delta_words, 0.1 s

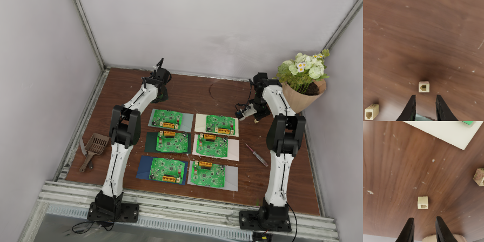R 394 908 607, 19 98 4, -25 1 97, 28. L -115 914 722, -11 89 45, 98 1 22, 28. Camera 959, 1 84 54, 100 -2 0

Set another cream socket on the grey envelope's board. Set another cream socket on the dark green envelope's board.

R right 2 down 5 near 1 ccw 1 open 5 L left 2 down 3 away 1 open 5
